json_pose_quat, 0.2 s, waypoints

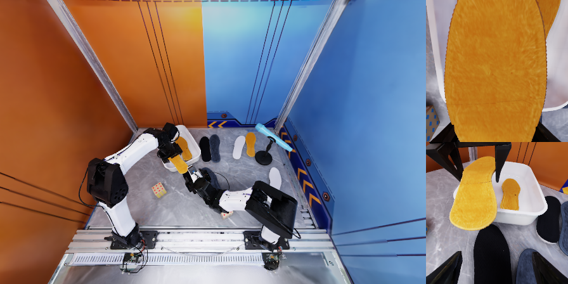R 282 45 112, 78 50 -36, 57 -81 11, 77. L 387 169 129, 20 -4 -98, 57 -81 15, 71. Camera -61 -64 788, 65 0 -76, 0 -100 -1
{"right": {"position": [0.282, 0.045, 0.112], "rotation": [0.126, -0.777, -0.279, -0.550], "gripper": 0.077}, "left": {"position": [0.387, 0.169, 0.129], "rotation": [0.049, 0.947, 0.306, 0.089], "gripper": 0.071}}

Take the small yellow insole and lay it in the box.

{"right": {"position": [0.308, 0.005, 0.102], "rotation": [0.103, -0.805, -0.233, -0.536], "gripper": 0.076}, "left": {"position": [0.418, 0.192, 0.116], "rotation": [0.015, 0.953, 0.294, 0.076], "gripper": 0.060}}
